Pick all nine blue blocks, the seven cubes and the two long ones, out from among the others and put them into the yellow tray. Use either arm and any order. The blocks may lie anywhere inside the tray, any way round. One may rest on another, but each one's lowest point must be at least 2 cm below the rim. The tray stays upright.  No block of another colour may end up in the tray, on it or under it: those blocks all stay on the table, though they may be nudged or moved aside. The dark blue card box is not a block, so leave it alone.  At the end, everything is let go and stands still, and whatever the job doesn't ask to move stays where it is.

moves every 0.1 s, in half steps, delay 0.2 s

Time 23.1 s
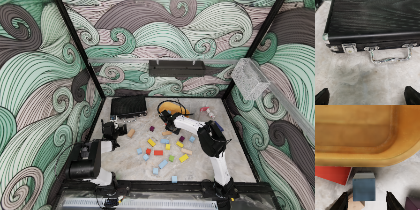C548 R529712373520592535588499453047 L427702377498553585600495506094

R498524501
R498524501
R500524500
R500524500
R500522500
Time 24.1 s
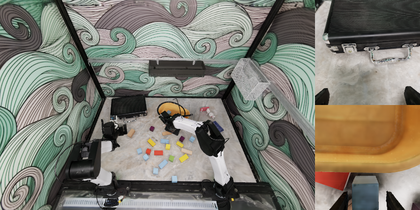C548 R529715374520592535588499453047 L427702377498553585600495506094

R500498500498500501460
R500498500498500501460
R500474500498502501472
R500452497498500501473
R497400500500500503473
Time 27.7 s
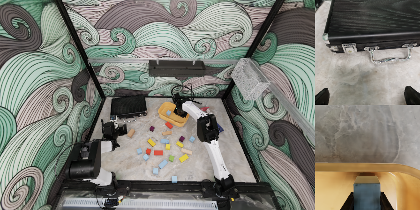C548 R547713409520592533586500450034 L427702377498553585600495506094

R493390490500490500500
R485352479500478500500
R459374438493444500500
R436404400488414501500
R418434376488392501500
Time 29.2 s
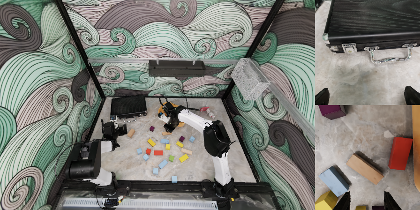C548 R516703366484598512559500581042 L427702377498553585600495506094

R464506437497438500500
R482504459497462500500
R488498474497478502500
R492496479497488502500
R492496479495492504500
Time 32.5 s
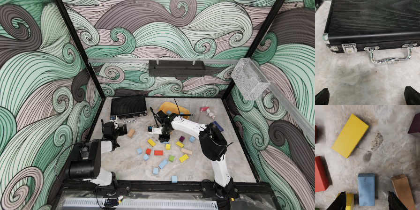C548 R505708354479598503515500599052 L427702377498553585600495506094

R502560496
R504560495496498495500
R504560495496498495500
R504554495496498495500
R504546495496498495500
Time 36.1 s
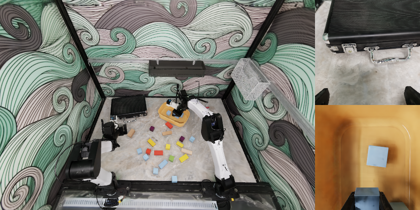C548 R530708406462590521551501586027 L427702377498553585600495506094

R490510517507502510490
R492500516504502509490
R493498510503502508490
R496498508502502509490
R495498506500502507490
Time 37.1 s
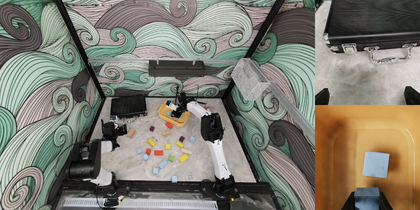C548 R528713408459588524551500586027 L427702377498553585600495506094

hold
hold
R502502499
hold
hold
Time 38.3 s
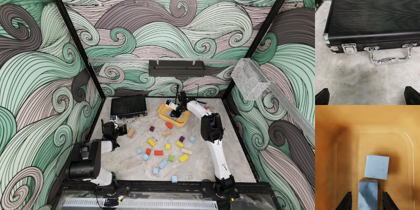C548 R527711408458588523551502586038 L427702377498553585600495506094

R479356381500458497500
R466406333498442494500
R453450316499432496500
R452488311499426496507
R455502322503426498507
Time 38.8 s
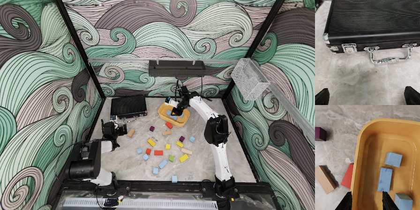C548 R524691393456589514535502594038 L427702377498553585600495506094

R455498335510426500509
R455490342514428505505
R452486344515428506507
R453490343515428506500
R455498342514428505500
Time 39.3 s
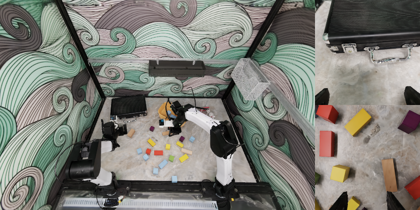C548 R516697355460591489490508599049 L427702377498553585600495506094

R458502339511428504500
R462506359511436504500
R470508378509444506500
R482510419509462506500
R489510451508474507500
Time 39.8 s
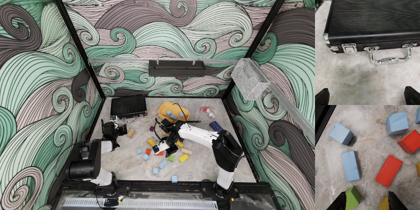C548 R507702322469591475447506585052 L427702377498553585600495506094

R493498480508486507500
R495486494508492507500
R499482498506496505500
R502482496505496504500
R504482495505496504500
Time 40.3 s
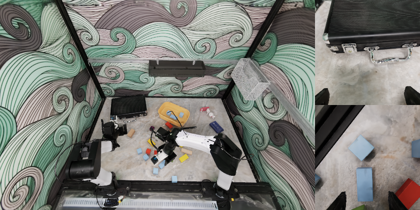C548 R505706314471591472437504578052 L427702377498553585600495506094

R505482496505496504500
R503484498504496502500
R503490498
R503498498
R503498498
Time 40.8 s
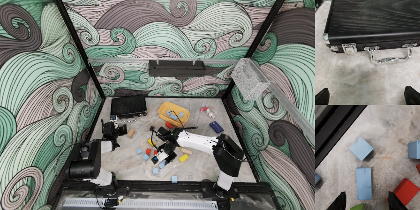C548 R505704314469591473436501577052 L427702377498553585600495506094

hold
hold
hold
hold
R498498504
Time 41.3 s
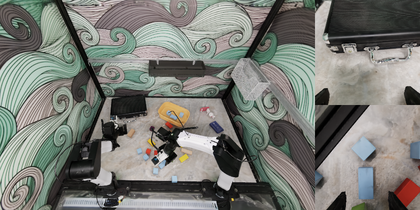C548 R505704313470592473435502576052 L427702377498553585600495506094

R497498502
R497498502
R497498502
R500520500
R502538499
R503542498
R505550496
R502550499
R502554499
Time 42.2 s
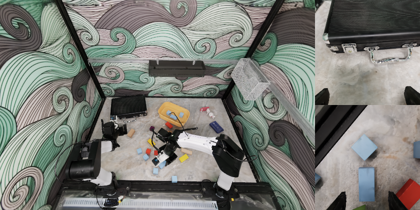C548 R506706313470592474435501576052 L427702377498553585600495506094

R502554499
R503552498
R505548496
R506546495
R506546495
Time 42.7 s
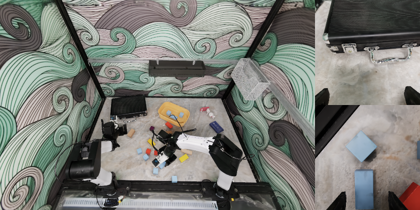C548 R505711313468591475435499576052 L427702377498553585600495506094

R505546494
R507542492
R508536494
R508530494
R510530493496500495500
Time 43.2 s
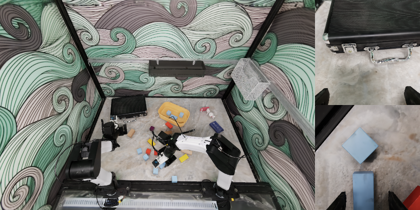C548 R505714313468591475435499576052 L427702377498553585600495506094

R510530493496500495500
R510530493495500494500
R508524494496500495500
R505514496
R503504498
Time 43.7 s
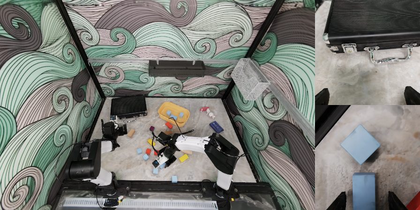C548 R505717313469592474435500576052 L427702377498553585600495506094

hold
hold
hold
R500498500500500500460
R500498500500500500460
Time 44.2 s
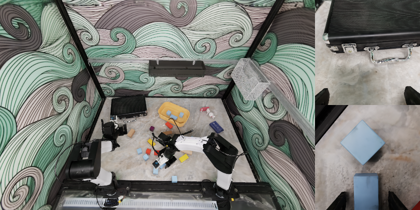C548 R506718313470592474435500576052 L427702377498553585600495506094

R500472500500500500466
R500448500500500500474
R501396504500500500474
R497348510501502504474
R512362563500524507490
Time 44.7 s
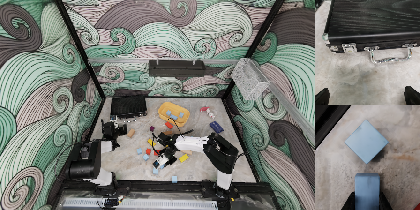C548 R507716312471592473435503576027 L427702377498553585600495506094

R538406609495544506490
R562454644488560504490
R563472655485566506490
R547474651487564510490
R537470651489564516490
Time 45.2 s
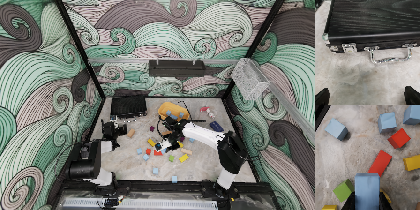C548 R511697332462591483453497588027 L427702377498553585600495506094

R535466655492566516490
R536464660493568518490
R535466665494568519490
R537470664497570520490
R539484667497570520490
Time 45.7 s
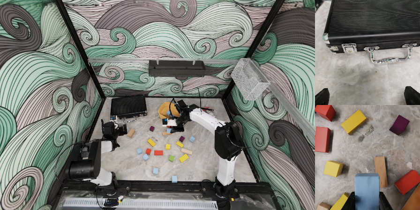C548 R521694364453588499495499600027 L427702377498553585600495506094

R539494670500570520490
R535524661503566518490
R534552647505560516490
R523562602506544511490
R515560574509528508490
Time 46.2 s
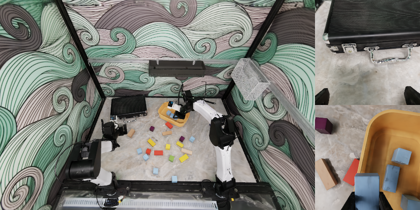C548 R529697394449584518536502593027 L427702377498553585600495506094

R507538550512516506490
R505528536512510506490
R505522531508508504490
R506520525508506504490
R508512524507506502490
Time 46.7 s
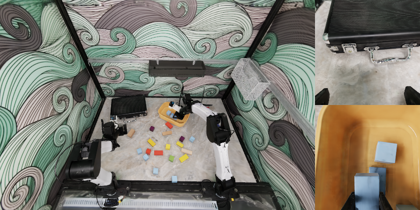C548 R531709402450583524548503588027 L427702377498553585600495506094

R508506521507506502490
R508500521504506502490
R507500520504506502490
R507500517504506502490
R507500517504504502490
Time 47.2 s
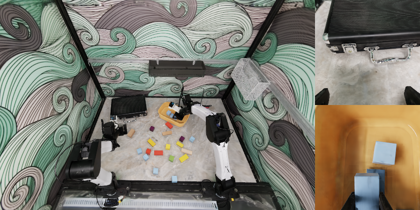C548 R530711403450583526549502587027 L427702377498553585600495506094

R507500517
R507500512
R504498509
R500492507
R496490505
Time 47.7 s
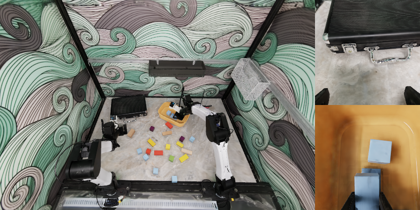C548 R532712404450582527550502586027 L427702377498553585600495506094

R496490505
R498490504
R498492501
hold
hold
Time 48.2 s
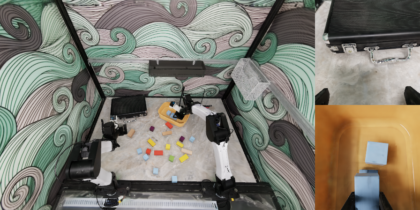C548 R532711405450582528550501586027 L427702377498553585600495506094

hold
R499498498500500500514
R499496498500500500510
R499472498500500500508
R499446498
R511400477498502497500
R522362456494506492500
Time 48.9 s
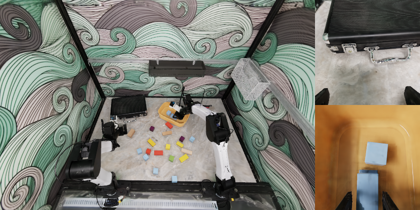C548 R532710406450582528550501586037 L427702377498553585600495506094

R550370406489512481505
R571394370485516474505
R589452337476520468512
R595500325468522464509
R597536329467522462508
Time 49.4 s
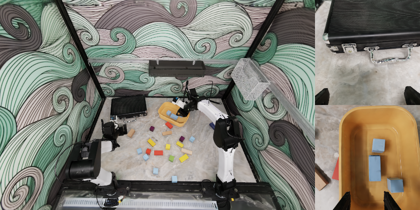C548 R538689394457585529555499584043 L427702377498553585600495506094

R598548333467522462500
R584560361475520469500
R569568389481516474500
R547566433489512481500
R529556469496508488500
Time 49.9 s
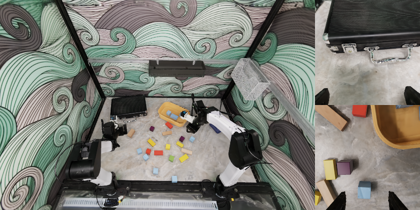C548 R554695362478596515564503577053 L427702377498553585600495506094

R515528496502506493500
R510512503505504496500
R507506500
R508506494
R509506488
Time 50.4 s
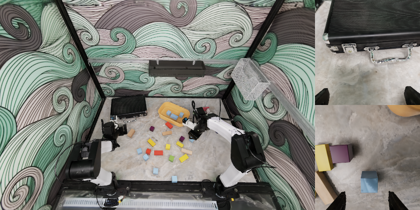C548 R558703357483598513567501574053 L427702377498553585600495506094

R509506488
R507504490
R505500494
R505496496
R503496498
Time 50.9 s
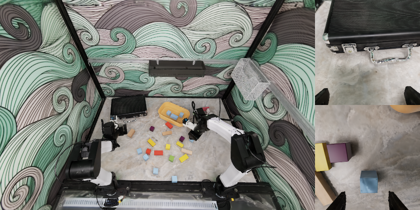C548 R559704356484598513567501574053 L427702377498553585600495506094

hold
hold
hold
hold
R503518498
R506532498
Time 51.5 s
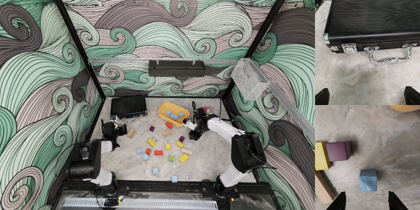C548 R559704356485598513568501574053 L427702377498553585600495506094

R507542500500502500500
R504532505
R498530511
R497530512
R498534511
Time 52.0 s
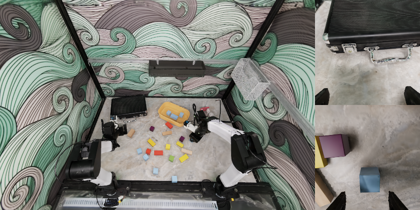C548 R561708354485598512569501573053 L427702377498553585600495506094

R499536508
R499534508
R498532507
R498532507
R498528507
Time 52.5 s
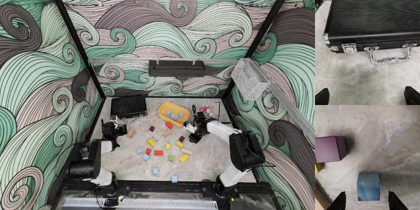C548 R560711355485598513569501573053 L427702377498553585600495506094

R498522507
R499518506
R498516504
R500518503
R500518503
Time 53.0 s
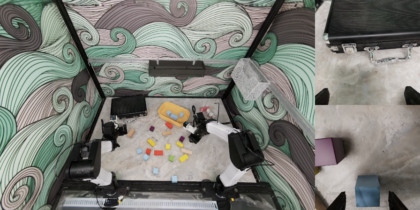C548 R560713355485598514569500573053 L427702377498553585600495506094

R498514501
R498508501
hold
hold
hold
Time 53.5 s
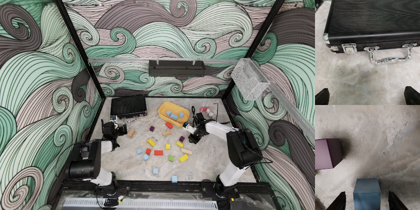C548 R560715355485598513569501573053 L427702377498553585600495506094

hold
hold
R499500498497500500460
R499498498497500500460
R500474500499498498466
R500450500500498500472
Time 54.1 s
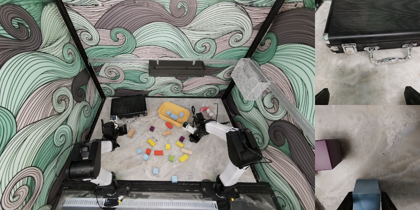C548 R560715356485598513569501573032 L427702377498553585600495506094

R490404527500496500472
R481364549503494500472
R465356588504486502490
R459382595497482500490
R455436601488478497490
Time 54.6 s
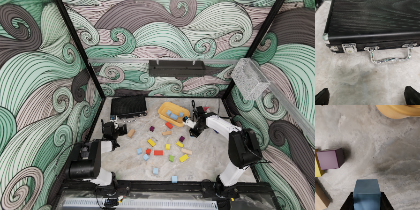C548 R558701363485598516568499573029 L427702377498553585600495506094

R448464598482474496490
R445498598485472496490
R443524597487472500490
R459574553486476501490
R472610516486482501490
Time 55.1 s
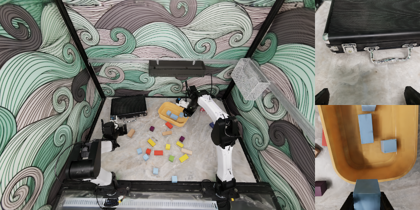C548 R549689394484597517559496580029 L427702377498553585600495506094

R486604481486488501490
R482578496498492504490
R478550511508494507490
R478536514509494508490
R478520514508494507490
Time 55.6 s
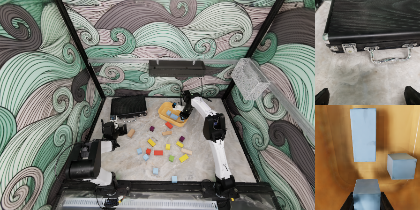C548 R547709397486599506554503584029 L427702377498553585600495506094

R478510511508494507490
R480504507505494506490
R483504500502494506490
R482500499501496504490
R483500497501496504490
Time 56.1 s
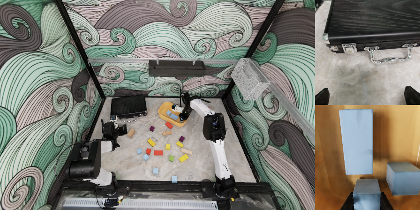C548 R547713398485598509554501584029 L427702377498553585600495506094

R482500496499496506490
R485500496499496506490
R486500495
R490500497
R494500499
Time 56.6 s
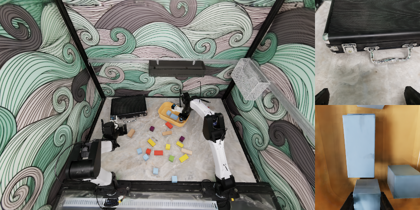C548 R545713398484598509553501585029 L427702377498553585600495506094

hold
hold
hold
hold
R501498502502500499514
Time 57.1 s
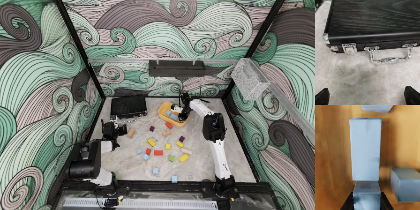C548 R544714398482598508552502586029 L427702377498553585600495506094

R501496502502500499509
R501472502502500499507
R501446502
R498392497502502499500
R496354488
R477368435500518503500
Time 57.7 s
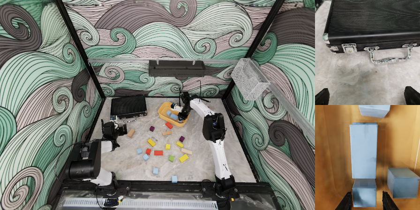C548 R544709399482598510552501586038 L427702377498553585600495506094

R459406381495532506500
R443456333492546509500
R424456354512556513500
R419464381529564516506
R420478395533570518506
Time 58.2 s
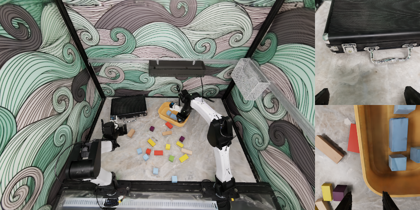C548 R537693379482598507560505580038 L427702377498553585600495506094

R421490404536574518507
R424496404536576518500
R426496403536578518507
R429492404537580520505
R430492402539582519505
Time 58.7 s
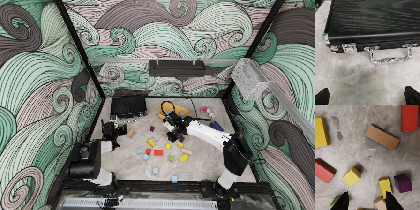C548 R519695346483596523581501559047 L427702377498553585600495506094

R436496400537584517500
R441500400538586514500
R448512399536586511500
R457514415534580509500
R468510427533574508500
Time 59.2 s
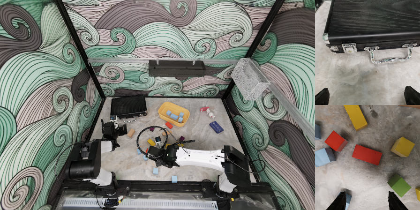C548 R501699316490590541596497529053 L427702377498553585600495506094

R490504460529560506500
R505502484527548503500
R520492507523532501500
R519484519520522500500
R515480524517514500500
